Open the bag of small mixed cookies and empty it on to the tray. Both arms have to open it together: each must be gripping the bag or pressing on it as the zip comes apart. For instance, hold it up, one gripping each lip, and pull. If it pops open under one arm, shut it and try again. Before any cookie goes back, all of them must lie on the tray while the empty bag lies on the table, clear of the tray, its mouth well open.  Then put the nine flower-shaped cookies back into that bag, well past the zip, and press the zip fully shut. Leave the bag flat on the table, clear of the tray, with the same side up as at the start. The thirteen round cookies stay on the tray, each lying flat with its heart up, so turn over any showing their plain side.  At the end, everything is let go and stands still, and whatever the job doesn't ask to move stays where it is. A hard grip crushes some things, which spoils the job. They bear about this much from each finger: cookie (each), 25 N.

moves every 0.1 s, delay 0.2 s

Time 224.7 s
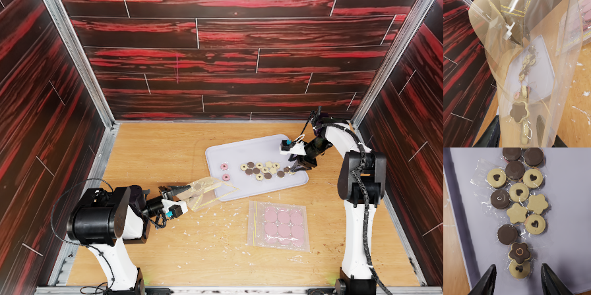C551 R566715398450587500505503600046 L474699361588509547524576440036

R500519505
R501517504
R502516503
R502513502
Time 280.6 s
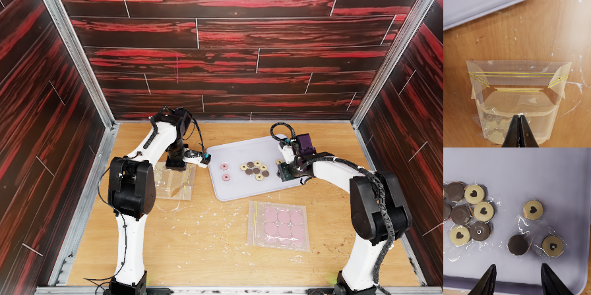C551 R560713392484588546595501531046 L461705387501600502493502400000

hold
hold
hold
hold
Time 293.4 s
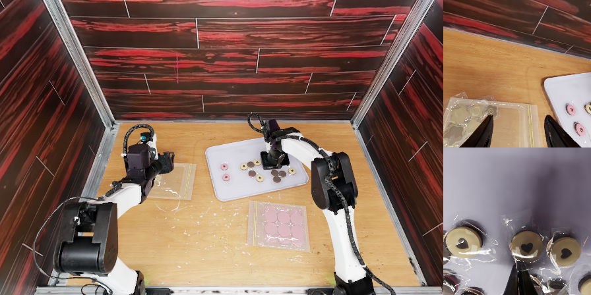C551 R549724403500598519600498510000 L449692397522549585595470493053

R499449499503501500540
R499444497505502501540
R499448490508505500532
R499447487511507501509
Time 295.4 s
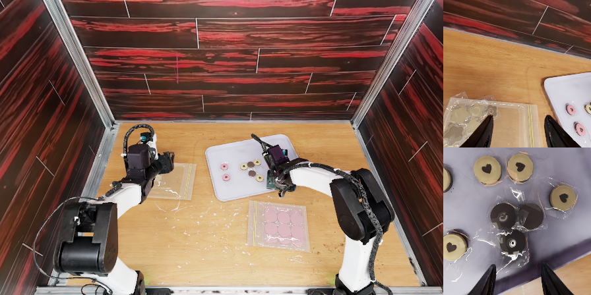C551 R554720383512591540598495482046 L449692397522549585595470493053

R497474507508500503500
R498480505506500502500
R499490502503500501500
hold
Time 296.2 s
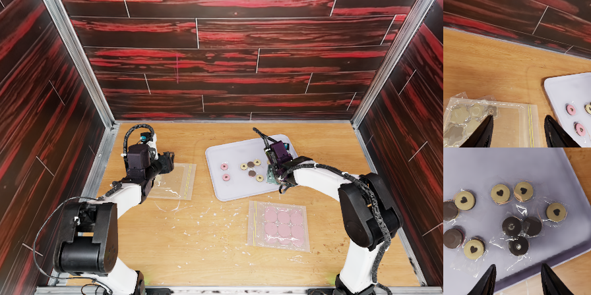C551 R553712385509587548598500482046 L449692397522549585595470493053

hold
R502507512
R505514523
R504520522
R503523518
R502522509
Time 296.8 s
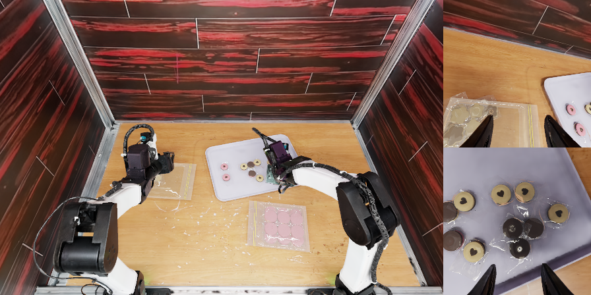C551 R553713386509587548598500482046 L449692397522549585595470493053

R500521507
R501522504
R502523501
R503518500497498500500
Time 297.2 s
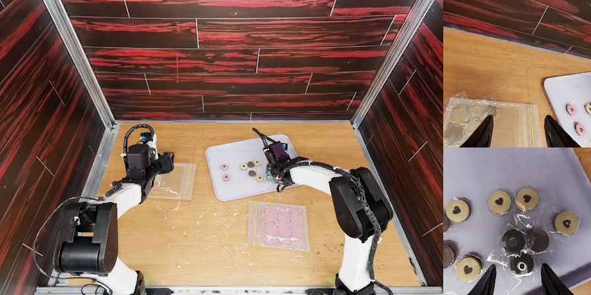C551 R553718390509586550598500481046 L449692397522549585595470493053

R502514501
R502511501498498500495
R503511501497499500495
R503512500497499499494
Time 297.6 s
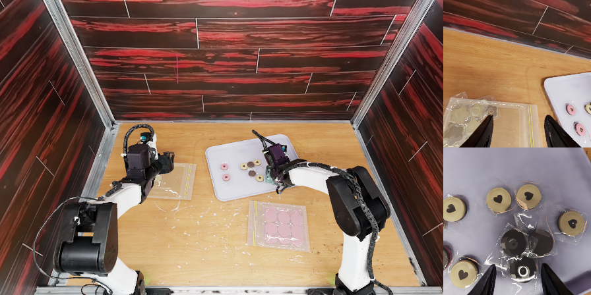C551 R553720390509586550598501481046 L449692397522549585595470493053

R503512499497499499494
R503510500497499500494
R502505500499499500494
R500501501500499500494
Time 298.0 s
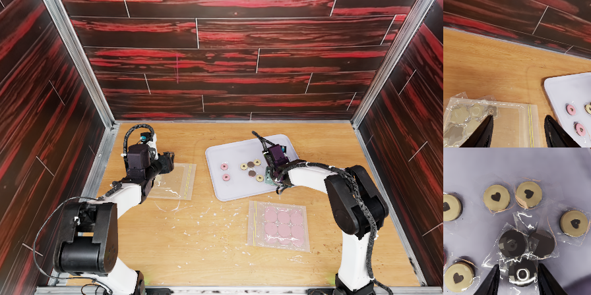C551 R553722390509587549598500481038 L449692397522549585595470493053

R499500501500499500494
R499500500500500500494
R499500499500500500494
R499500500500500500494
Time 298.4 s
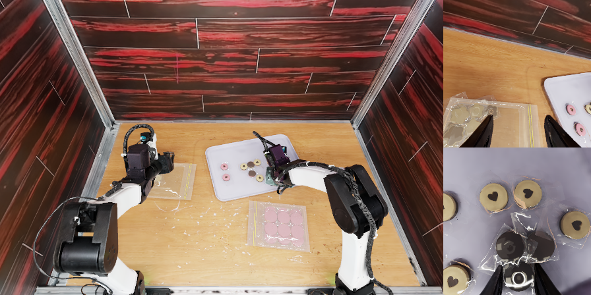C551 R554723391509587548598500482030 L449692397522549585595470493053

R499500500500500500495
R499500500500500500495
R499500500500500500507
R500500500
hold
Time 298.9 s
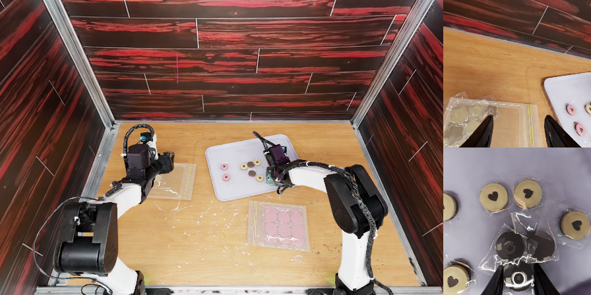C551 R554723391509587548598500482029 L449692397522549585595470493053

hold
R500489500
R500478500
R500467500
R499457501
R492447506500503510500
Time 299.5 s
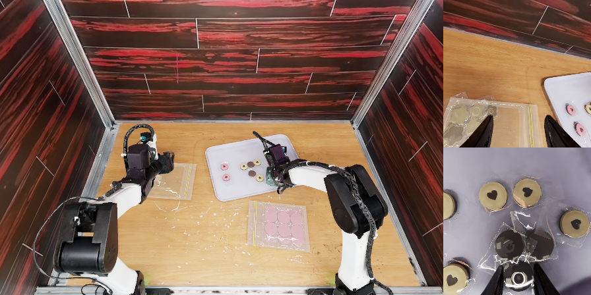C551 R554723390510588547598499482029 L449692397522549585595470493053

R485442510499505518500
R471444517494511536500
R463450521488516550500
R458464520480519559500 L512495511503501496500
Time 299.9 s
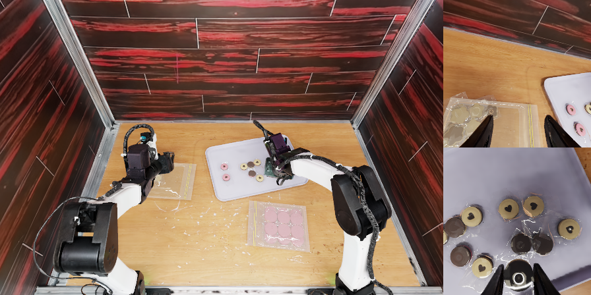C551 R550712394502589546598508481029 L449692397522549585595470493053

R455482518474518564500 L525491521506502493500
R457495511466514564500 L555482539513504484500
R460493508464511565500 L582467553520507476500
R468471510464508565500 L602456554524509468500
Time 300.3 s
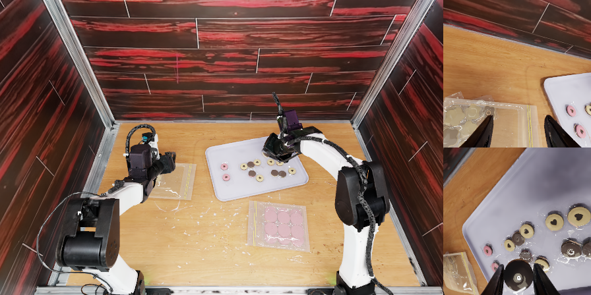C551 R541701405462584539575552460029 L452694399524549584594467493053

R476451511465505565500 L608451547525509462500
R486441509468500559500 L609451529523511458500
R494441505470496554500 L610454515522513455500
R498453498476494542500 L600459498518514456500
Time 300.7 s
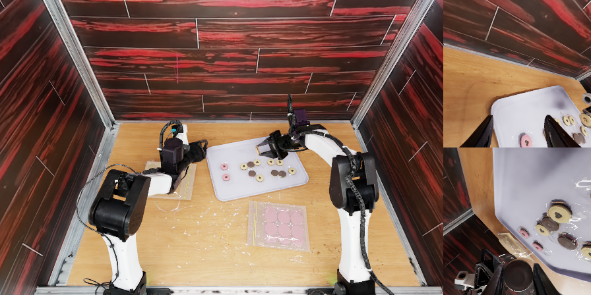C551 R534701409426564523536565434029 L480692412541531586583449478053

R499464494481493532500 L590463488515514458500
R498473493488493520500 L563465485512511465500
R498479495494495513500 L541466487510508472500
R499483497497496508500 L518470493507504481500
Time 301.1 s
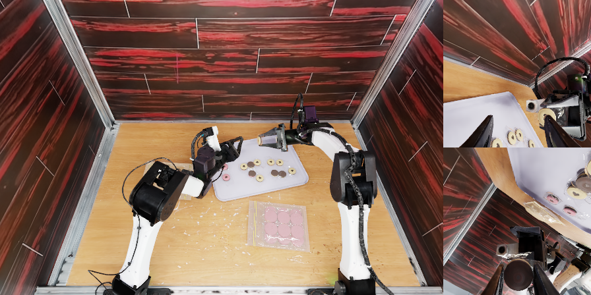C551 R534690412405529511507556417029 L518689412562498578551425458053

R500488496498497506500 L505475498506501488500
R501489497499498504500 L501481501504500492500
R501491498499498504500 L501486501503500495500
R501493498499499503500 L502489501502500496500
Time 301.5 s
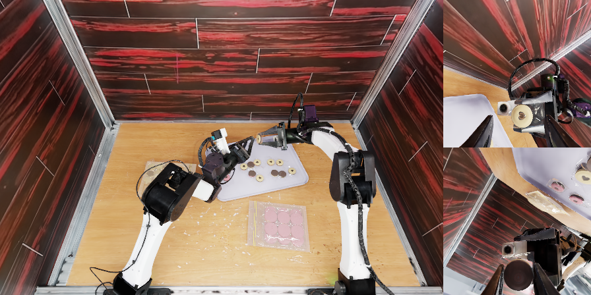C551 R533687411403523508506554416029 L525683409565484575535420452053

R501494499 L502491502502499497500
R501498499 L502492501502499498500
L501496501
hold
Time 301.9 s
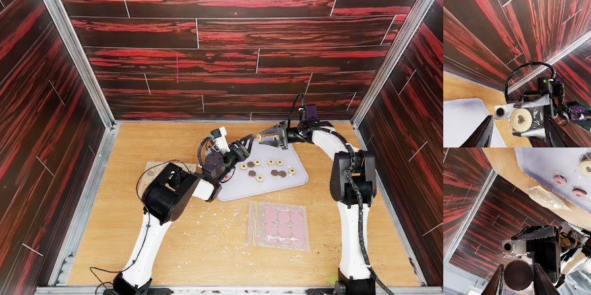C551 R534685411402521506506553415029 L525681409564481575533419451053

L500503500
L500502500
hold
hold
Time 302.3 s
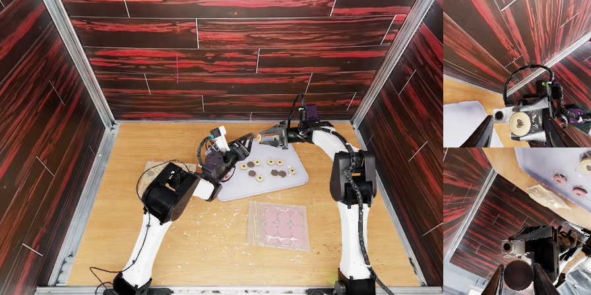C551 R534685411402520506506553415029 L525680410563480575533420451053

hold
L510503500
L520505500
L526507501
L527510501
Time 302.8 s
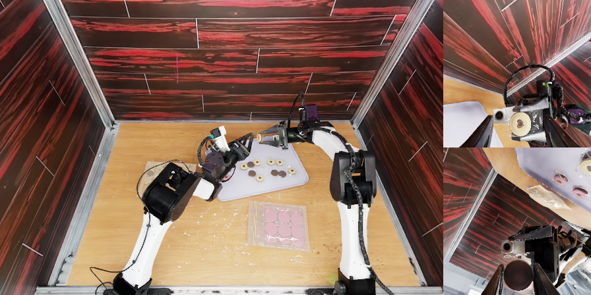C551 R534685411402520506505553416029 L526680410563479575533420450053

L521511502
L514510504
L508509503498499503500
L506508502498500503500
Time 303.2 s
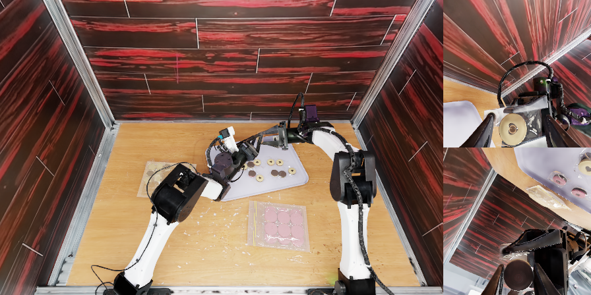C551 R534685411402520506506553415029 L533681410563477574531420449053

L505507500499500503495
L505507499499500503495
L505507499499500503494
L505506499499500502494
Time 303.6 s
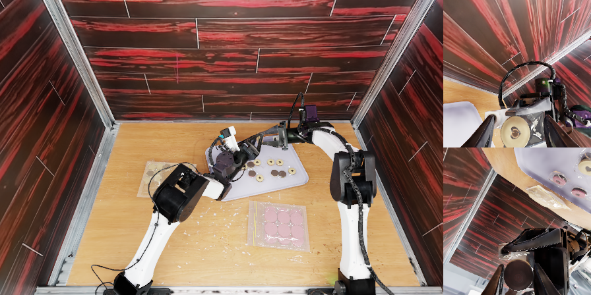C551 R534685410402520506506553415029 L534681411563478575531419450050

L504505499499501502494
L503504499499501501494
L501502500499500501494
L500501500500500501494
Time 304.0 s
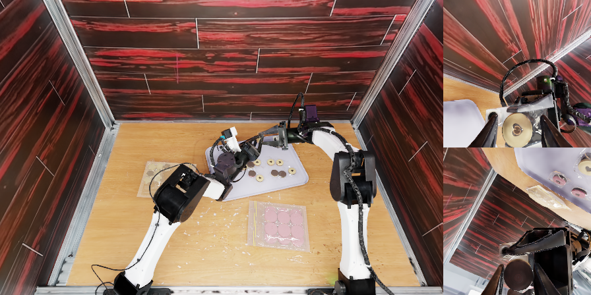C551 R534685410402520506506553415029 L535682411563479575532420450043

L500500500500500500494
L500499500500500500494
L500499500500500500494
L500499499500500500494
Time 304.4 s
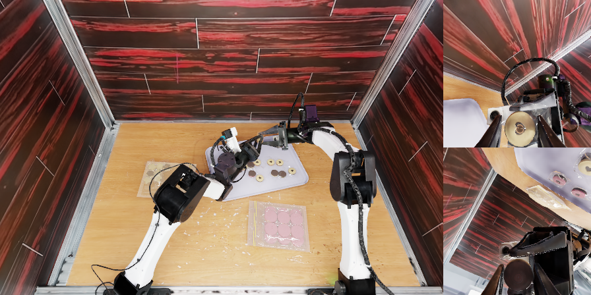C551 R534685410402520506506553415029 L535683411563480575533420451033

L500499500500500500494
R500498500 L500499500500500500494
L500499500500500500495
L500499500500500500507
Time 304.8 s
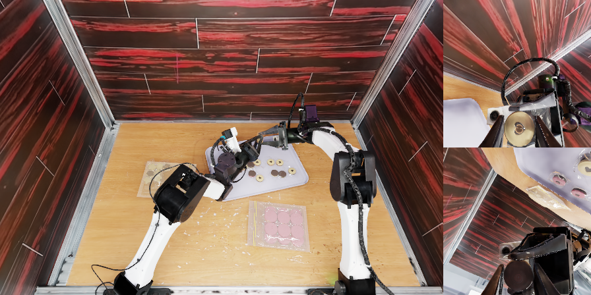C551 R534686411402520506505553415029 L535683411563480575533420451029

hold
hold
hold
hold
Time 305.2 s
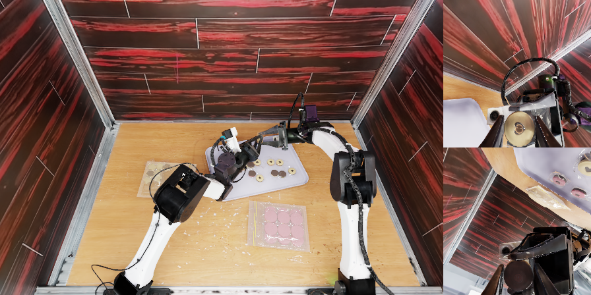C551 R534686411402520506505553415029 L535683411563480575533420451029

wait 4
R500499500500500500518
R500499500500500500518
R500499500500500500511
L499497499
R500502501 L499497499
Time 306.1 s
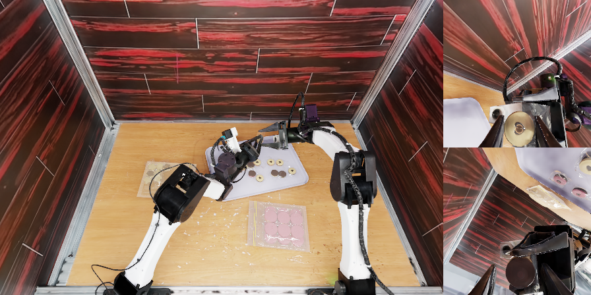C551 R534685411402521507505553416046 L535684411563481575534419451029

R500503501 L499497499
R505504502 L499497499
R511505503 L499497499
R523508507 L492495498
R533515509 L485494496
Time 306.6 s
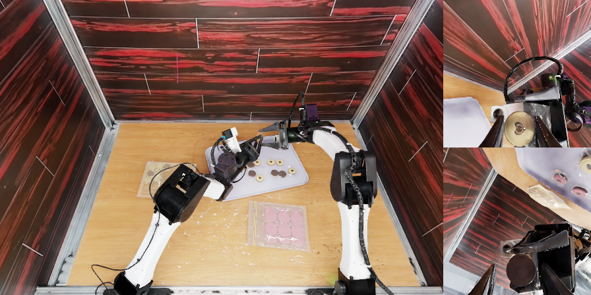C551 R534684410402521507505553416046 L535684411563481575534419451029

R526522505497499501500 L485499496500499506500
R514529497493498501500 L488498497500498512500
R500527490491497502500 L485507495499497528500
R494520493493496502500 L482522492496497542500
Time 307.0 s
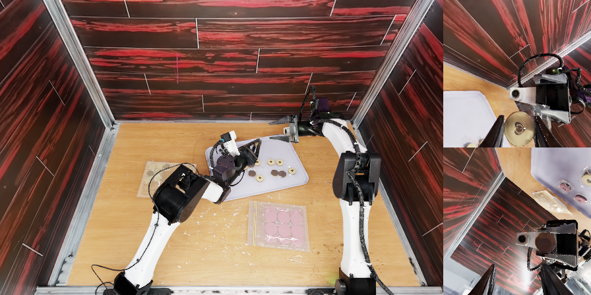C551 R544681415403522511504559419046 L534688409564486576537420454029

R492517496495497503500 L474539482493499553500
R492516497496497503500 L468552475491502559500
R493516496495498502500 L458562462489507563500
R495513498497498502500 L450567454488510564500
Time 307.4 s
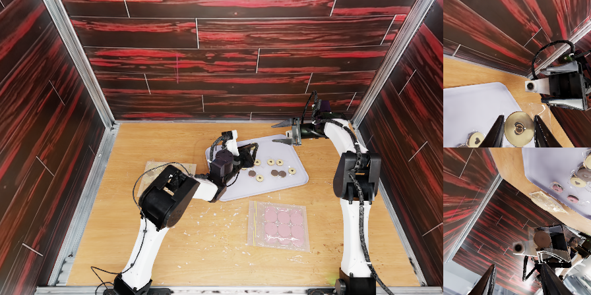C551 R546683414403522510504556417046 L530690406564505577560434455029

R497508498 L445563448487513560500
R500503499 L444556445487515555500
L453546455489514542500
R501497500 L461539464491511532500
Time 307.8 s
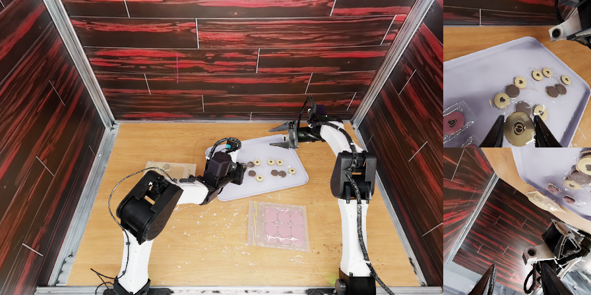C551 R544688413402521507505553415046 L518706391554551567584477451029

R501498500 L473535479494506520500
R501498500 L481532488496503512500
R495501498505499494500 L487525496498500506500
R488505495511498489500 L491523499498499504500
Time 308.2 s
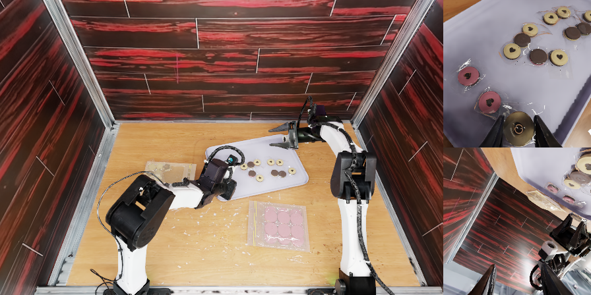C551 R544688413402520507505553415046 L509716381544569558581497442029

R477514490523494477500 L492519501498498503500
R468520485534490467500 L492515501499498502500
R468516485545486460500 L492510501499498502514
R474512486551483457500 L493509502499498501513
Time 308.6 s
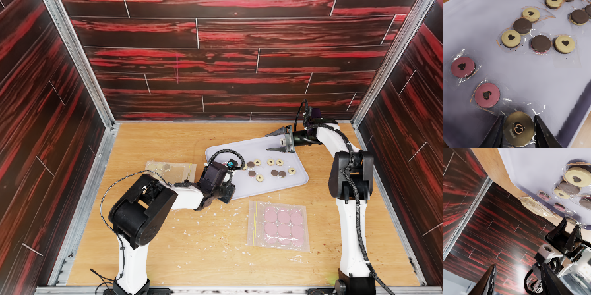C551 R540694410405529504514557419046 L508721380542571556580500440029

R486513491554481456500 L492499502499498502508
R495517495554480456500 L493489501
R503517498553478455500 L493480501
R507514500552477455500 L495469501
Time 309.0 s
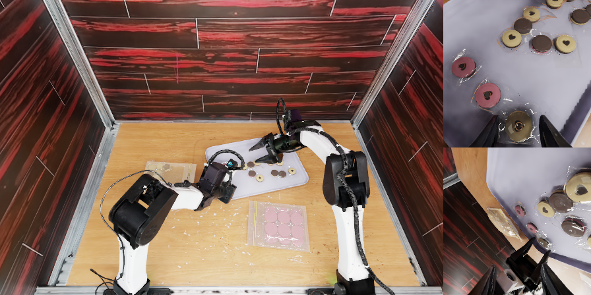C551 R528701400421561503552571453046 L507721380542571556580500440042

R511505502552475454500 L485453512501494496512
R514498504551474454500 L472445519502490493512
R517493507547476457500 L440447530503480488507
R519490510543478460500 L418451535503474483500
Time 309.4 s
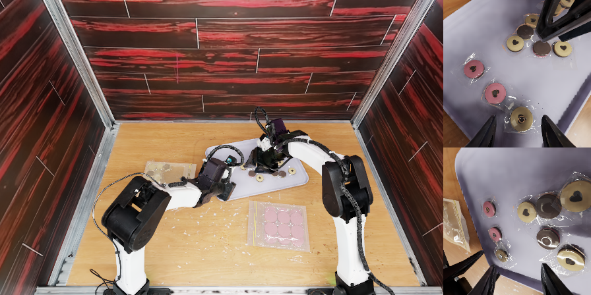C551 R526711392448585513585552500046 L505714381540572557581500442050

R519495514535485469500 L403458531504470479500
R518499517528490476500 L399465523505470477500
R513494520522496485500 L412472513507474478500
R509487521517500492500 L424474508510478479500
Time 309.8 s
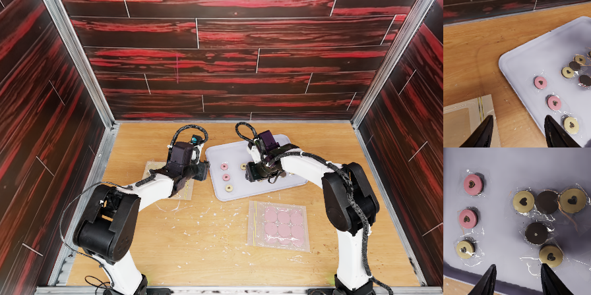C551 R529715387473591530592516535046 L477699394530563572594491468053

R504480521514502496500 L449479504509485483500
R502479518512502498500 L468483502509491487500
R502480515510503499500 L488485502507497491500
R502481514509503499500 L499487501506500494500
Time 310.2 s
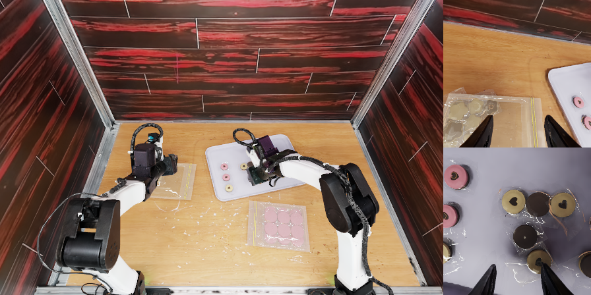C551 R531718389479591536591505540046 L450695397519555581597477493053

R501482511508502500500 L503487500504501495500
R500485508506502500500 L502489500503500496500
R499491505504501501500 L502490499503500497500
R500497502 L501491499503500497500
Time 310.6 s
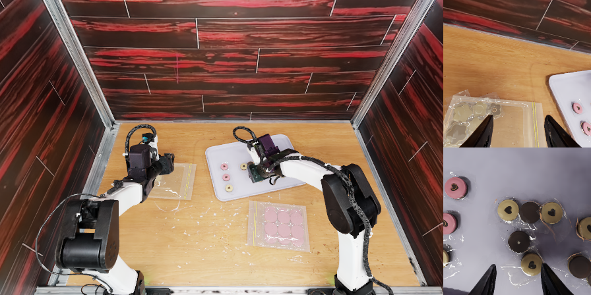C551 R532714392481589542592501539046 L448694397520551583596473494053

L501492499502500498500
R501503499 L501495500
R501503499
R501503499
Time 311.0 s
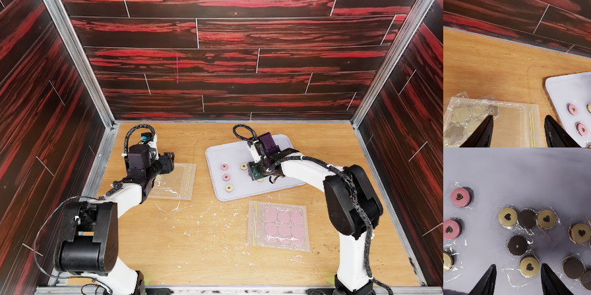C551 R531712393481587545592500539046 L449692397521549585595471493053

R501503499
R501502499
R501502499
R500502499
R500502499
R496510510
R491516521
R491522520
R492526514
